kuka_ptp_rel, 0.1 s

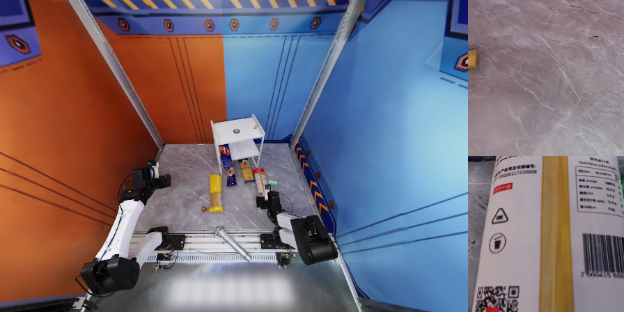R joints 11 69 3 24 3 3, 255 -267 13, 74 9 -67, 11 -99 0, 95. L joints 8 53 48 -38 1 0, 284 345 211, 72 10 -69, 14 -99 0, 87. Camera -127 -67 890, 65 0 -76, -1 -100 -1

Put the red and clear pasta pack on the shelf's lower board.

R: PTP_REL {A1 0.04, A2 2.41, A3 -0.10, A4 2.51, A5 0.21, A6 -0.06}
R: GRIP(96.2)
L: GRIP(87.4)
